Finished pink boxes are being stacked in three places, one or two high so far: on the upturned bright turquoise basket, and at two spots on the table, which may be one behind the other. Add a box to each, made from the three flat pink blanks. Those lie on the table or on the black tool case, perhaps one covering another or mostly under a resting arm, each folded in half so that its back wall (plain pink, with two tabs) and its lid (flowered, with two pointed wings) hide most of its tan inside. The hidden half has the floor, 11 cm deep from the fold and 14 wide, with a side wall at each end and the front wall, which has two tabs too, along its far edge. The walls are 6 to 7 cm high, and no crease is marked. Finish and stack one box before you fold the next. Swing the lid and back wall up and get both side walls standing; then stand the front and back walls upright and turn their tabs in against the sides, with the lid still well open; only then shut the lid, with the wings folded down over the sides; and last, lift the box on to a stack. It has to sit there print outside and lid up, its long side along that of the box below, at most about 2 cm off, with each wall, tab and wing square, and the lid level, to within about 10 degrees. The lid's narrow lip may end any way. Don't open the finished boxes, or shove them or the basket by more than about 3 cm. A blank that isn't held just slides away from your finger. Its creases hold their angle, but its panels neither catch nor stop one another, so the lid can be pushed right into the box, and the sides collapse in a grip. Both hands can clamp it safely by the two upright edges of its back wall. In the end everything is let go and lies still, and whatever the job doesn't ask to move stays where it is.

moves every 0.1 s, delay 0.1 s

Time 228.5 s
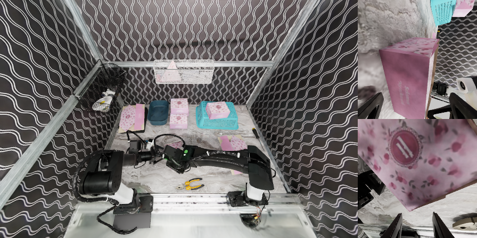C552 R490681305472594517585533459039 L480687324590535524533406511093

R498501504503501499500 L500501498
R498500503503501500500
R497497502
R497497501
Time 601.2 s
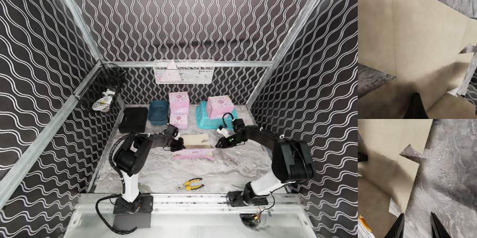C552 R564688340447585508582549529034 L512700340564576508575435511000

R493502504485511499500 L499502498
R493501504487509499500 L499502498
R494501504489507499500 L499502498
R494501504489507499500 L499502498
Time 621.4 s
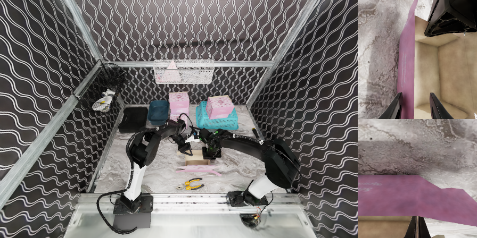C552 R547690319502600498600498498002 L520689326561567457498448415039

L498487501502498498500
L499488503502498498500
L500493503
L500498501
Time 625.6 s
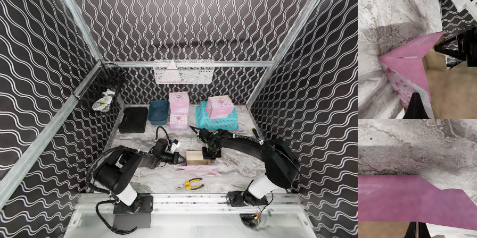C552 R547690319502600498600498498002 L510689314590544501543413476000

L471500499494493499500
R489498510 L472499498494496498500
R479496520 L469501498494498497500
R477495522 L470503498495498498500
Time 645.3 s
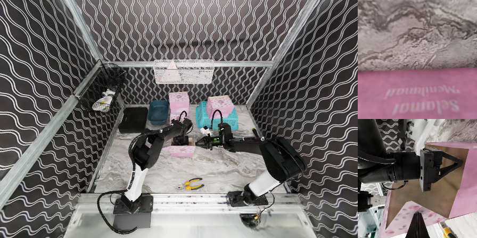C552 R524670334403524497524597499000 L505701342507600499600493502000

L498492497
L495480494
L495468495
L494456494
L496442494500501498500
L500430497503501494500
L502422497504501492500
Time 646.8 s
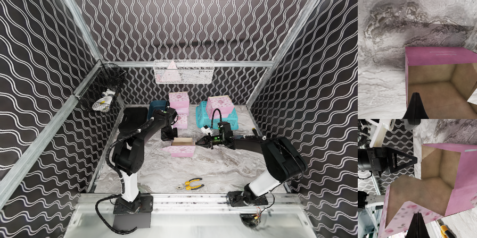C552 R526669337404528497528596500000 L489680342522597495597479508000

R497494518498500477500 L487470501509505471500
R493495513497500480500 L491471499509505475500
R491493511497501477500 L488469499510504473500
R493498507495503473500 L487469500511504470500
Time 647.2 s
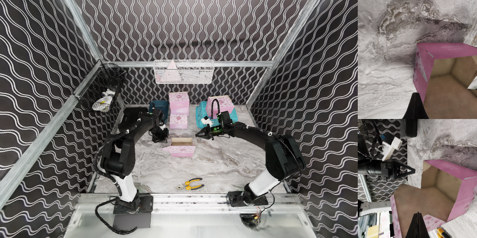C552 R525662345409542500542591505000 L481679341539592495592462511000

R486500508495503469500 L482470496511504467500
R483502507497503468500 L475469498511503466500
R485513501496504467500 L484469492513503466500
R488521498495506465500 L493470485514503466500
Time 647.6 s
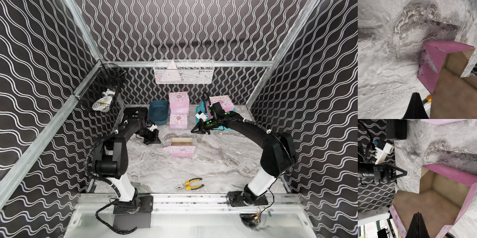C552 R517657348421562500562578507000 L470679341560580498580441515000

R492523497495507465500 L499473475514503467500
R493522498496507465500 L499470474515501467500
R499526498497507466500 L501466470517499468500
R504530498497506467500 L504465466517498470500
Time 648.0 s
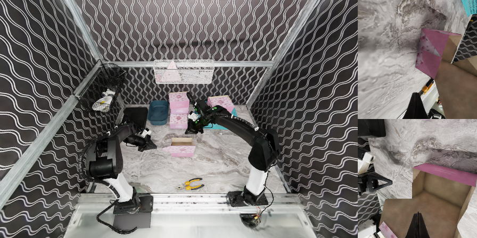C552 R509661348442581500581558505000 L464680332578562500562423516000

R510529497497506472500 L508465471516498475500
R512528498498506474500 L509464472516497477500
R512525497499505476500 L509465470516496478500
R509523497499504476500 L509466464514495478500
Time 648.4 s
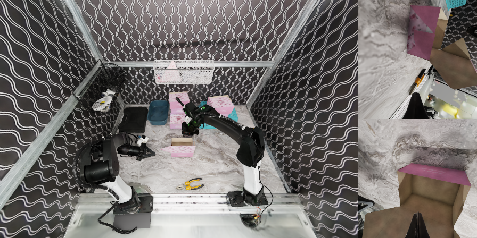C552 R507668347463593500593537503000 L464679319589545504544411514000

R506533497499504476500 L521466482513495480500
R506542498499504475500 L532465503513496483500
R507549498499504475500 L540465519514496485500
R505550500500503480500 L529470516512494487500
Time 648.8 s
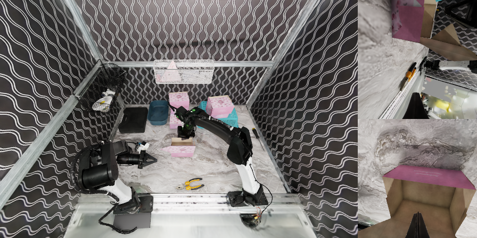C552 R504677345480598500598520503000 L470676310594533505532406511000

R503547502500503486500 L515475508509493488500
R503539504501503490500 L504478503507493490500
R506538503501503493500 L502479503506495491500
R510541499500503494500 L501478505507497492500
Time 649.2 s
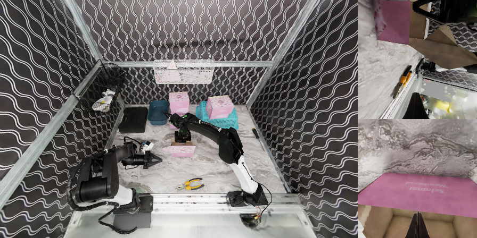C552 R503689345490600500599510503000 L476675310595529508528405510000

R511538497500503494500 L501477507508497492500
R509531499501502495500 L501478507508497492500
R506518501502502497500 L500478520508497492500
R508512500501502497500 L499479532507497493500
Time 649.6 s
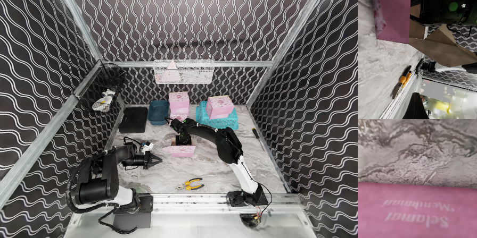C552 R505699344493600499600507502000 L476675310595528509527404509000

R509507500501502496500 L496480531507499493500
R509506500500502496500 L495482525506501494500
R509506500500502495500 L496483520505503494500
R509506500500502495500 L497483519504504494500
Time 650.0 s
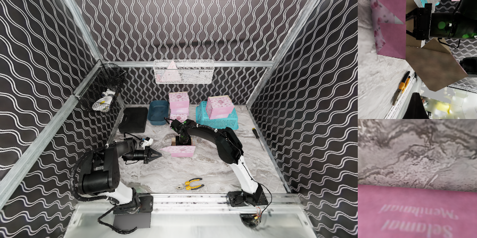C552 R504700344492600500600508502000 L475674318596527510526404508000

R509506500500502495500 L500483523505505494500
R508506500500502495500 L502485524504505495500
R508505500500502496500 L508485523504506495500
R508505499500502496500 L513486523504506495500
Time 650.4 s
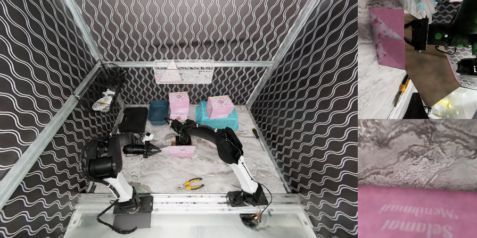C552 R504700344492600500600508501000 L474673325597525505525403505000

R508505500500501496500 L520486521503507495500
R508505500499501496500 L523486518502507495500
R508505499499501496500 L518485513501505495500
R508505500499501496500 L516486512500502495500
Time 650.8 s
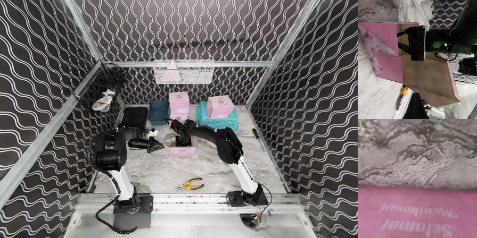C552 R505700344493600500600507501000 L479673331597526496526403500000

R507505500500501497500 L515486510499500495500
R506505500500500497500 L516486511500500495500
R506505500 L515486511502500495500
R506505500 L513484510503499494500
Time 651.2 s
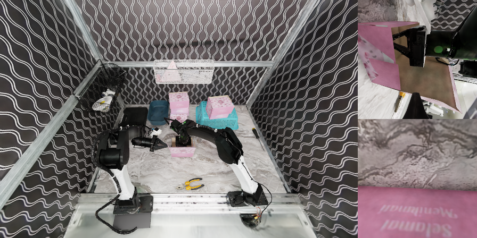C552 R505700344493600500600507501000 L483674332596526493526404502000

R506505500 L512483508503498494500
R506505500 L511482505503498494500
R506505500 L510480500504499494500
R506505500 L509477499505499494500
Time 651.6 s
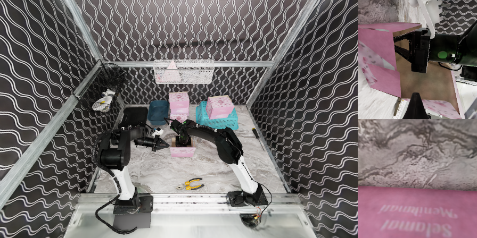C552 R505700344493600500600507501000 L485676333596527493527404504000

R506505499 L507477499505499493500
R506505499 L506478500505499493500
R506505499 L505479502505500493500
R506505500 L504479502505500493500
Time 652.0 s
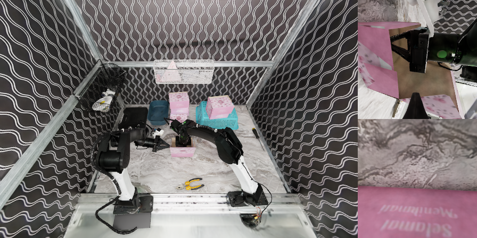C552 R505700344493600500600507501000 L486675332596527494527404505000

R506505500 L504478502505500493500
R506505500 L504478502505500493500
R506505499 L504480501505500494500
R506505499 L503485501504500496500
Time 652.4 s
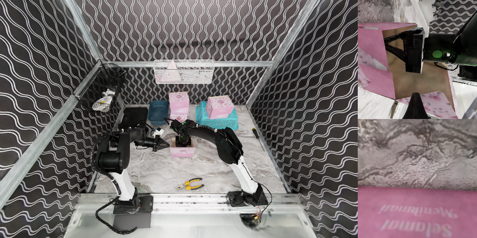C552 R505700344493600500600507501000 L487673332597524494524403503000

R506505499 L502491501502500498500
R506505499 L501498501
R506505500
R506505500
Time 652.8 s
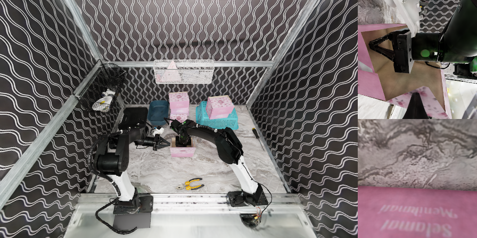C552 R505700344493600500600507501000 L487670332598521495521402500000

R506505500
R505505499
R505505499
R506505499
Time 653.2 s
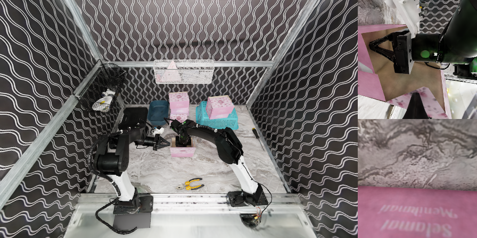C552 R505700344493600500600507501000 L488670333598521495521402501000

R506505500
R506505500
R506505500
R506505499
R506505499
R506505499 L494492506500498506500
R506505499 L489483513500495512500
R506505499 L492472512500495516500
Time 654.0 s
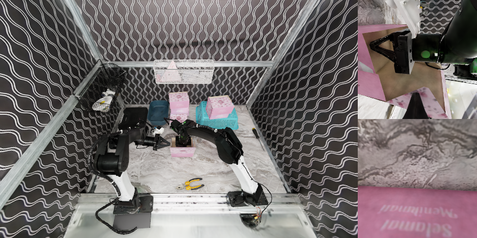C552 R505700344493600500600507501000 L487669333597523495523403501000

R506505500 L497466508500496517500
R506505500 L509477508498497512500
R506505499 L519491510495498508500
R506505499 L517509506495499505500
